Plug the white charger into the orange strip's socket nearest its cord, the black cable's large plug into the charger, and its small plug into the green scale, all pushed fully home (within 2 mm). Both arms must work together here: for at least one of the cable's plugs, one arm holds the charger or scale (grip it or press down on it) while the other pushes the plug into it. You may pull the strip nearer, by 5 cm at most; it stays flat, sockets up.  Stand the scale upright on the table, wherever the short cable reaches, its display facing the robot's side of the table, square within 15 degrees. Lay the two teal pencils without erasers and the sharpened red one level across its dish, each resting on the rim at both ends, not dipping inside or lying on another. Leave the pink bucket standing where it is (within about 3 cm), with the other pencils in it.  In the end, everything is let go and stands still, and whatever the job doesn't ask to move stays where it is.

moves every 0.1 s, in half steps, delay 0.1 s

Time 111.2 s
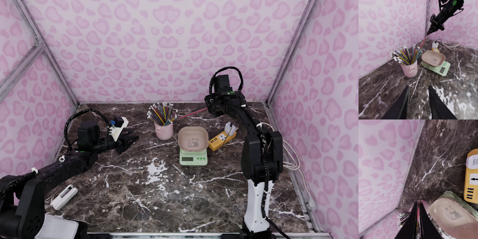C550 R535677414488580559532559426005 L455673375579530553557498418038

R506538434460550501500
R505536435460550501500
R501536433459548500500
R498544427456548499500
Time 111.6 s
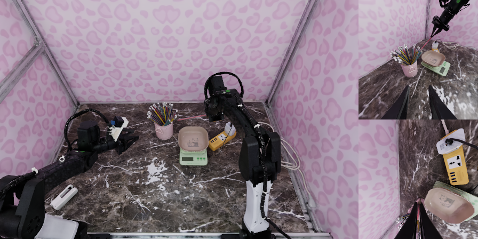C550 R535678406496587549515549414005 L455673375579530553557498418038

R493550424453550499500
R491556421450550499500
R503576436459540507500
R517588448470530516500
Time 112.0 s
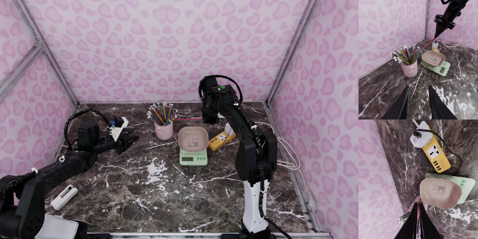C550 R532677398500593536494536407005 L455673375579530553557498418038

R524602463480518523500
R521582481494510528500
R508550504507504528500
R496534514511500527500
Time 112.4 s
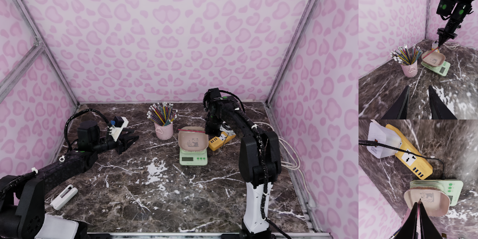C550 R536692390494597525481523405005 L455673375579530553557498418038

R490524513508498519500
R491526507504498515500
R494528502502498509500
R496532495501498507500
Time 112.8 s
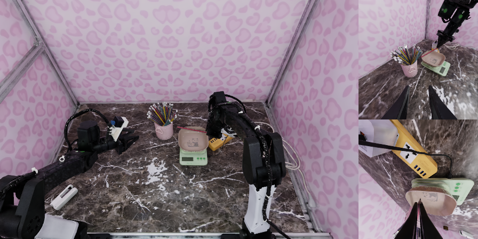C550 R535695392484594530478526406005 L455673375579530553557498418038

R499532496499498506500
R502528496499498506500
R500528497499498506500
R502526496
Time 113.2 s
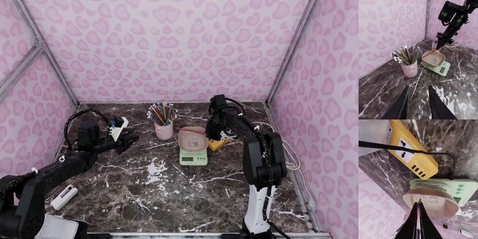C550 R534698392481593531477527406005 L455673375579530553557498418038

R502520493
R503516495
R505516493
R505516491
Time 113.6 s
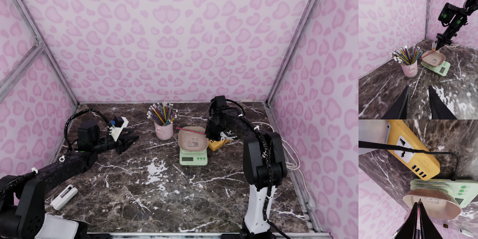C550 R534699392480592532477528407005 L455673375579530553557498418038

R507518489494500499500
R505516491
R504512492
R500506497
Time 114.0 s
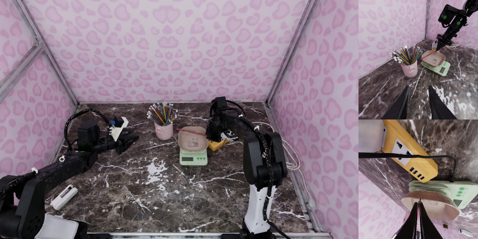C550 R534700391480593531477526406005 L455673375579530553557498418038

R500506497
R500504497
R500504497
R500504497
R500504497
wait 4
R500502500499500498514
R500502500499500498511
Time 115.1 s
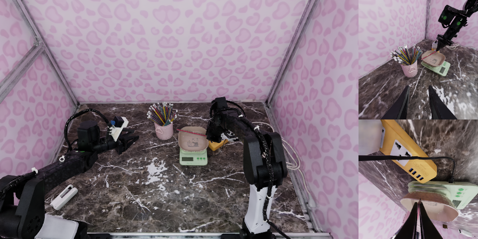C550 R534701391480593531477526406007 L455673375579530553557498418038

R500502500500500500506
hold
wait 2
R499462498502498499500
R499422496502496496500
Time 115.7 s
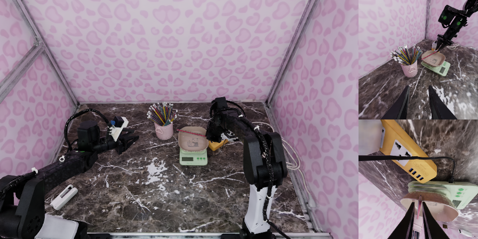C550 R534701391480593530477526406016 L455673375579530553557498418038

R485402494513488487500
R473394496525482480500
R470422488532476472500
R470444491536474469500
